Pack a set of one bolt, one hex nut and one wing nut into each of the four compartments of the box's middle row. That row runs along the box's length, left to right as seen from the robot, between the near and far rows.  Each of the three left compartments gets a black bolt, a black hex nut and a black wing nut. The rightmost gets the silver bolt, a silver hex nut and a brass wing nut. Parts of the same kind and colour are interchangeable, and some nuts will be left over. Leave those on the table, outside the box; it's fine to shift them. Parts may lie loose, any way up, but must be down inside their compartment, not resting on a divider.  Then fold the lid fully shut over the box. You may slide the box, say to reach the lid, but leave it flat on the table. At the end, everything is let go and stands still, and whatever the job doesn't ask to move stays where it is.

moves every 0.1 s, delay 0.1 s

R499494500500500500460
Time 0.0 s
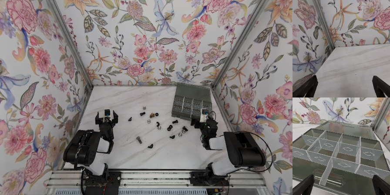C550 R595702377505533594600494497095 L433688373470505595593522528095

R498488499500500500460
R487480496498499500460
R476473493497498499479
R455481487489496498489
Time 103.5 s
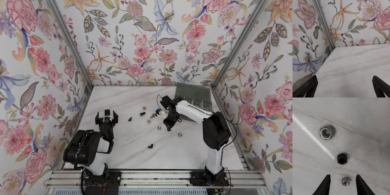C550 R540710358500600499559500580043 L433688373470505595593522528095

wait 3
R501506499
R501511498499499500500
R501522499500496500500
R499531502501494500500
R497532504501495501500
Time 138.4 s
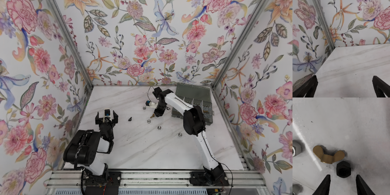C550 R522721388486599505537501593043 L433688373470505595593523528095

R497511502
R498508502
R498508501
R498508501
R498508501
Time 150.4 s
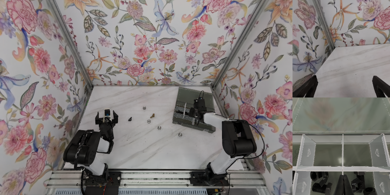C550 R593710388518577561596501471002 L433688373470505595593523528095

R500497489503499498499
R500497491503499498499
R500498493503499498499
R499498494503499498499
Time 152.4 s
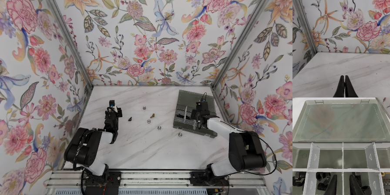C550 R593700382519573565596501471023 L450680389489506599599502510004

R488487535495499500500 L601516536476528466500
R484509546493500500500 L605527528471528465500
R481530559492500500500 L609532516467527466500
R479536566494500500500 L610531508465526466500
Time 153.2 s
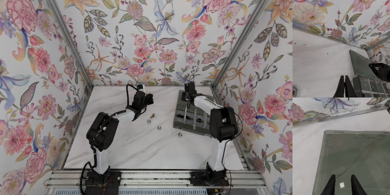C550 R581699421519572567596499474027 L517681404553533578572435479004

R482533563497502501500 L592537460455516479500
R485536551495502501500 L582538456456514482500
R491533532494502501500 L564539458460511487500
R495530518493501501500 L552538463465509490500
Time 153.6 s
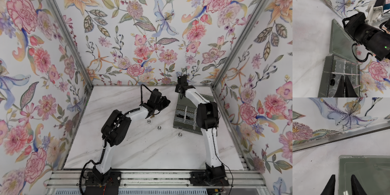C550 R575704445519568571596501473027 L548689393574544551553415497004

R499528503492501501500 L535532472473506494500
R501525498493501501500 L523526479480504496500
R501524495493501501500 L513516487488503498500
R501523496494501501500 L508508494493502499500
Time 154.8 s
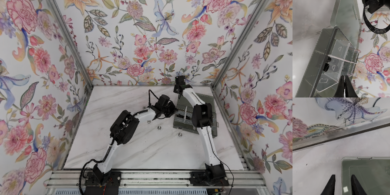C550 R574711448520573565596499471027 L560699384580551532547414519004

hold
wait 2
R500505501 L501506500
R501511501 L501511500
R501520501 L501522500
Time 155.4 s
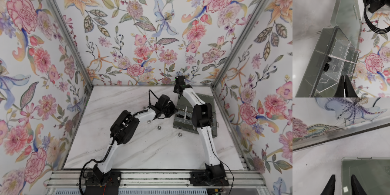C550 R574712448520573565596499471027 L560700384580551532547414520004

R501527501 L502528500
R500524502 L501528499
R500519504 L500527498
R499512504 L500521498
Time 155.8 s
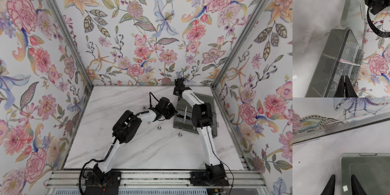C550 R574718447520574564596499471027 L560708385579552531548415520004

R500509503 L500516499
R500508502 L499514498
R500507502 L497513497
R500507501 L496513497
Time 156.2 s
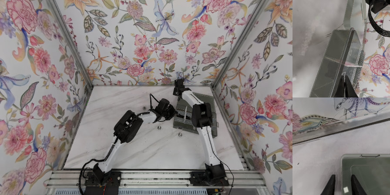C550 R574719447520573566596499471027 L561710385581550532546413518004

R500507501 L496513496
R500507501 L496513496
R500506500 L496513496
R500504499 L496513497
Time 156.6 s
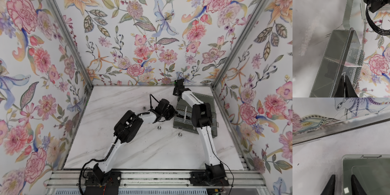C550 R574720448519573566596500472027 L561710385581548533545413517004

L496513497498500503500
L496512497498500503500
L496512497497500503500
L496512497497500503500
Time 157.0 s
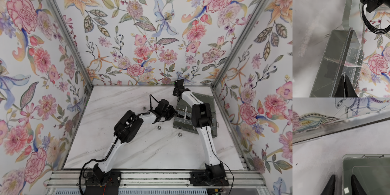C550 R574721448519573566596500472027 L561710385582547533544412516004

L496512497497500503500
L496512497497500503500
L496511497497500503500
L496511497497500503500
L497510498498500503500
L497510498498500503500
L497509497498500502500
L497509498498500502500
L497509498498500502500
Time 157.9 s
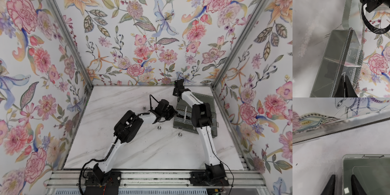C550 R574721448519572566596500472027 L561710385582547533544412516003

L497509497498500502500
L498509497498500502500
L498508497497500502500
L497508498497500502500
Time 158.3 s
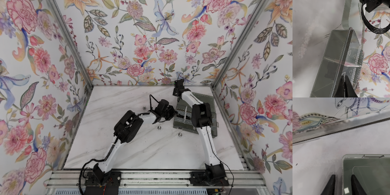C550 R574721448519572566596500472027 L561710385582547533544412516003

L497508498497500502500
L498508497497500502500
L498508497497500502500
L498508497497500502500
L498508497497500502500
R501500499499500500495 L498508497497500502500
R501500499499500500495 L498508497497500502500
R500500500499500500494 L498508497497500502500
R499500500500499500494 L498508497497500502500
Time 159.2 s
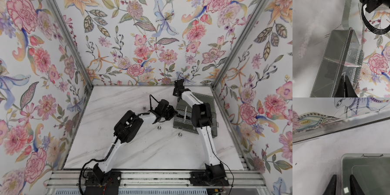C550 R574721448520573566596500472022 L561710385582547533544412516003

R499500501500499501494 L498508498497500502500
R499499501500499501494 L498508497497500502500
R498500501500499501494 L498508497497500502500
R497500501500499501495 L498508497497500502500
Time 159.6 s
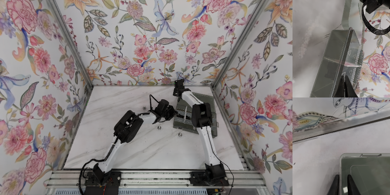C550 R574721447520573565596499471014 L561710385582547533544412516003

R498499502501499501495 L498508497497500502500
R499499502501500500495 L498508497497500502500
R500500501501500500495 L498508497497500502500
R501500501501501499495 L498508497497500502500
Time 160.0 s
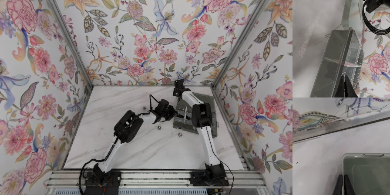C550 R573721447518573565596501473004 L561710385582547533544412516003

R503500501 L498508497497500502500
R502500501 L498508497497500502500
R503500501 L498508497497500502500
R503494502502501499507 L498508497497500502500
R504488502503501498500 L498508498497500502500
R503474502506501498500 L498508498497500502500
R502460502508501497500 L498508497497500502500
R502447500510501496500 L498508497497500502500
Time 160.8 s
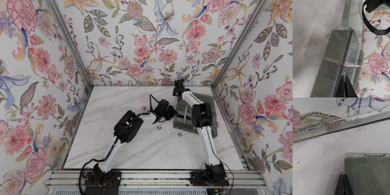C550 R573720447518573566596501473002 L561710385582547533544412516003

R503433499511501496500 L498508498498500502500
R501422495512501496500 L497507499498499502500
R499413494513501496500 L497507501499498503500
R497412489513501496500 L496507503499497502500
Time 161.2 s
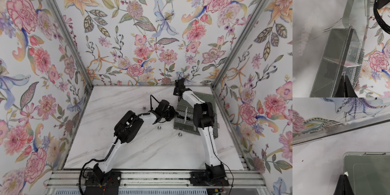C550 R574714445519571568596500472002 L562710383583547530544412515003

R495419485513501496500 L495507504499497502500
R494428480512500496500 L495507504499497502500
R493435478512501496500 L495507504499497503500
R492441475511501497500 L495507504499497503500
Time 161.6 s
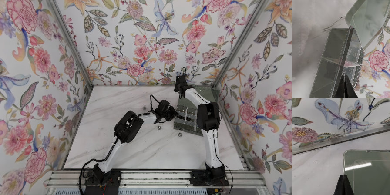C550 R572696441521564574596500472002 L563710383583547529545412515003

R491445472511501497500 L495506504499497502500
R490449468511501497500 L495506504499497502500
R489453466511501497500 L495507504499497503500
R488459464510501497500 L495507504499497502500
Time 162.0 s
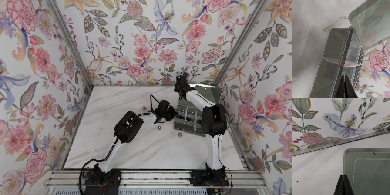C550 R570685432522558578596500472002 L563710383583547529545412515003

R488464464510501497500 L495507504499497502500
R487469462510501497500 L495506504499497502500
R487473461510500497500 L495507504499497503500
R486478460510500497500 L495507504499497503500
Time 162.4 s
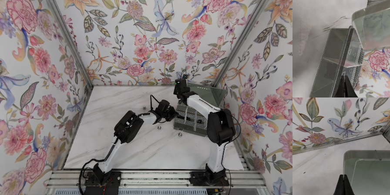C550 R566678420524552582596500472002 L563710383583547529545412515003

R486482460509500497500 L495506504499497502500
R488485468508500498500 L495507504499497502500
R490488475507500498500 L495507504499497502500
R493488487505500498500 L495506504499497502500
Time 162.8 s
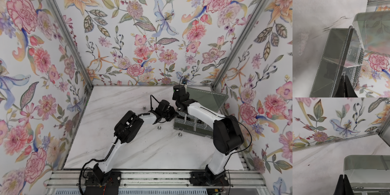C550 R563675408525546585596500472002 L563710383583547529545412515003

R495488492504500499500 L495506504499497502500
R496488496503500499500 L495507504499497502500
R496488496503500499500 L495507504499497503500
R496488496503500499500 L495506504499497502500
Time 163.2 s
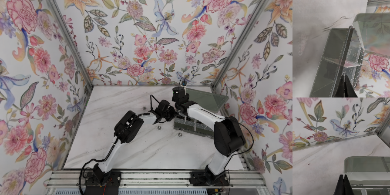C550 R563675407526545586596500472002 L563710383583547529545412515003

R497488497503500500500 L495507504499497502500
R497488497503499500500 L495506504499497502500
R497489498503499500500 L495507504499497503500
R497489499503499500500 L495507505499497503500
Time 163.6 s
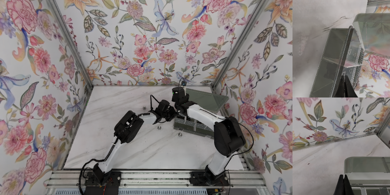C550 R562675406526544586596499471002 L563710383583547529545412515003

R498489500503499500500 L495507504499497502500
R498489501503499501500 L495506505499497502500
R498489502503499501500 L495506504499497502500
R498489502503499501500 L495506504499497502500
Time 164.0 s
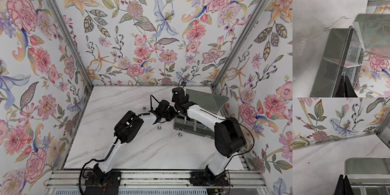C550 R562675405526545586596498471002 L563710383583547529545412515003

R498490503504500501500 L495507504499497502500
R499490503504500501500 L495507504499497502500
R499490503504500501500 L495507504499497503500
R499490503504500501500 L495506504499497502500
R499490502503500501500 L495507504499497502500
R499490503504500501500 L495506504499497502500
R500490503504500501500 L495506505499497502500
R500491503504500502500 L495506505499497502500
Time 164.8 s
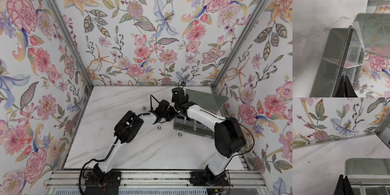C550 R562675405526545586596497472002 L563710382583547529545412515003

R500491503504501502500 L495506505499497502500
R501491503504501502500 L495506505499497502500
R500491503503501502500 L495506505499497502500
R500491503503501502500 L495506505499497502500
R500491503503501502500 L495506505499497502500
R500492503503501502500 L495506505499497502500
R500492503503501502500 L495506504499497502500
R500492503503501502500 L495506505499497502500
R500492503503501502500 L495506505499497502500
R500492502503501502500 L495506505499497502500
R500492502503501502500 L495506505499497502500
R500492502503501502500 L495506505499497502500
R500492502503501501500 L495506505499497502500
R500492502503501501500 L495506505499497502500
R500493502503501501500 L495506504499497502500
R500493502503501501500 L495506505499497502500
R500493502503500501500 L495506505499497502500
R500493502503500501500 L495506504499497502500
R500493502503500501500 L495506505499497502500
R500493502503500501516 L493500503499497502500
R500493502503500501516 L492494502499497502500
R501507499497500500510 L487479498499497502500
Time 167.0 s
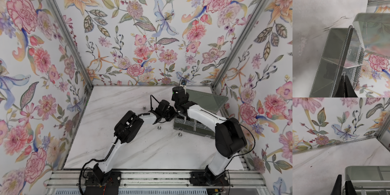C550 R561665406525536590596504472012 L563710382583547529545412516003

R502553496483499494500 L483463494499497502500
R499586491472497489500 L472451484500497502500
R497588484471497488500 L465439479502497500500
R496568473473497489500 L455430472505497497540
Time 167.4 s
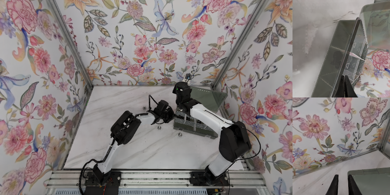C550 R561654407525524594595514471017 L556710376579556526551417523003

R494545465476497492500 L453418470510498492540
R502521464473498494500 L464400479517499485528
R514503467470499496500 L476388489522500480508
R524499478467499496500 L492395502524501479500
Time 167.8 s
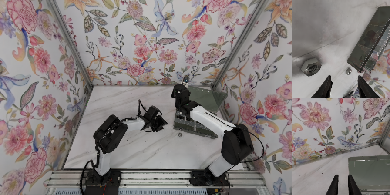C550 R558653401522531592596511473017 L534710358570569520561429535048

R529506483464498496500 L499409507522501480500
R541530493458496496500 L509422513521502482500
R547550503453495496500 L513427516520502482500
R549570513449493497500 L517426519521502481500
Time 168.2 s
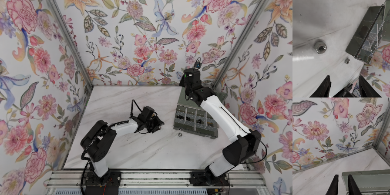C550 R569632403522538590595515471017 L528703354570568522560427534049

R546582515446492498500 L518425521521502481500
R536594503447490500500 L518424521521501480500
R529599490450490502500 L519423522522501480500
R519606474452490503500 L519426521521501481500
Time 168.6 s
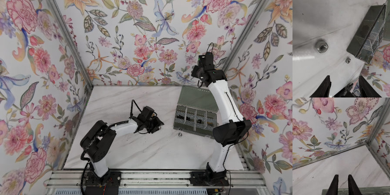C550 R586636416522557579594509468017 L528702354571567522560427533049

R513602468456492504500 L518435520519501483500
R502589456463493504500 L516449517516501486500
R495580446467494504500 L512466514512501490500
R487563430473495503500 L508480509508500493500
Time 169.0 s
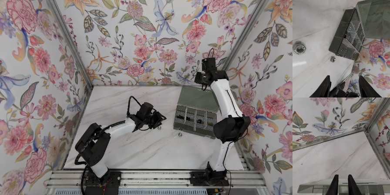C550 R592654412518574565596503471017 L531689357578557528551418524049

R483539422482497503500 L505487507506500495500
R480533417486498503500 L504491505504500496500
R478539418487499503500 L502494503503500498500
R482556423485501502500 L501498501
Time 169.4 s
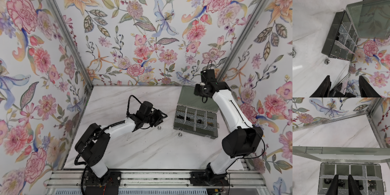C550 R587660393514578562597503475017 L533685359580551531547414519049

R486569426483502501500
R489578431482503500500
R491580435483503499500
R494581443484503499500 L499502499
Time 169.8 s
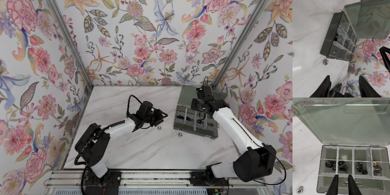C550 R581673375511578561597505477017 L533685359581550531547413518049

R497582448484503499500 L499502500
R500576457485503498500 L499502500
R502570463485503498500
R503560470486503498500
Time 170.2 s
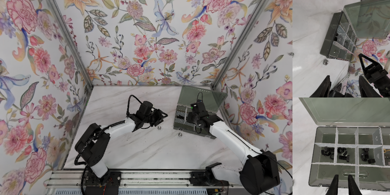C550 R578691365510579560597505476017 L533685359581550531547413518049

R505554472486503497500
R506549473485502497500
R507548473484502496500
R508544472482502495500
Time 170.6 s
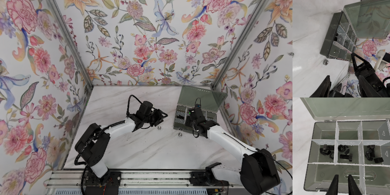C550 R577697364509577563597508476017 L533685359581550531547413518049

R509542470481501495500
R509539469480501495500
R510539467480501495500
R510539467479501494500
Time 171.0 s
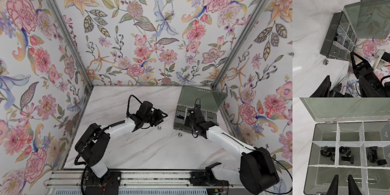C550 R576698365509576565596509475017 L533685359581550531547413518049

R511540466479501494500
R510536467480501494500
R509529470482500495500
R507519476486500496500
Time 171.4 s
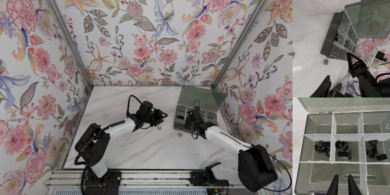C550 R577704362511580559596506474017 L533685359581550531547414518049

R506514480489500497500
R505511484491499498500
R504509487493499498500
R502506490495499499500
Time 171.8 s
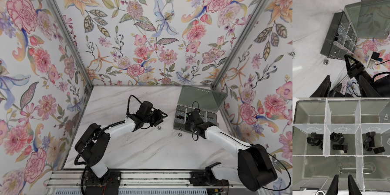C550 R578707359513584553596502473017 L533685359580551531547414518049

R501504494496499499500
R500501497
hold
R499498502
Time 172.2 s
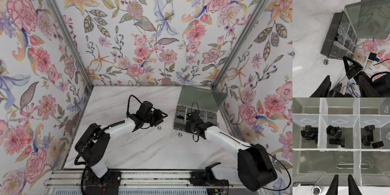C550 R579709356514586549596499473017 L533685359580551531547414518049

R499498503
R499497503
R500497503
R500498503
R500498503
R499498503
R499497503
R499491502
R499485501
R499469496501500500540
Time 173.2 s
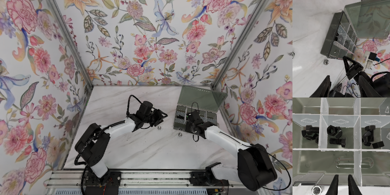C550 R579708357514586549597500474017 L533685359580551531547414518049

R499456491501501500540
R499446487500501500523
R501446484
R504463482496502498500
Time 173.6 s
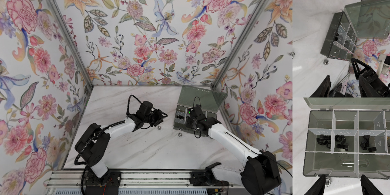C550 R576692358511584553597503475058 L533685359580551531547414518049

R506478481495502497500
R507493483495502497500
R507499487496503497500
R506499491498503498500
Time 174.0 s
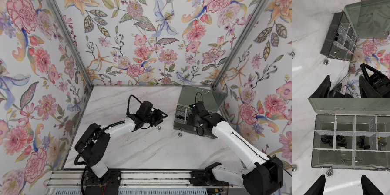C550 R576685355511585551597501476059 L533685359580551531547414518049

R505497494
R504496496
R503495497502502499500
R503495498
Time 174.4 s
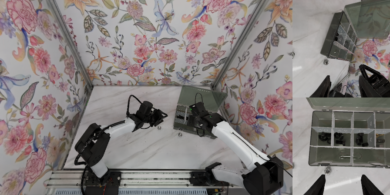C550 R577685354513586549597500475059 L533685359580551531547414518049

R503496499
R502499500
hold
hold
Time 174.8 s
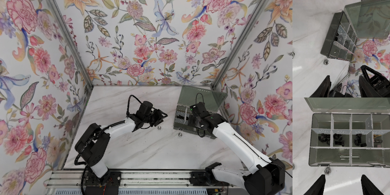C550 R578684353514585550597500474059 L533685359580551531547414518049

hold
hold
R502498504500500500460
R504494507500500500460
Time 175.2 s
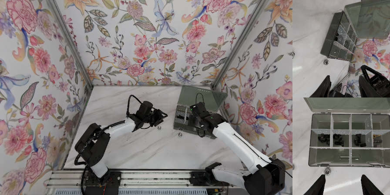C550 R578684353514585550596500474050 L533685359580551531547414518049

R510483518502500500478
R516474527502500499500
R521467535503499499500
R521464539503497498500
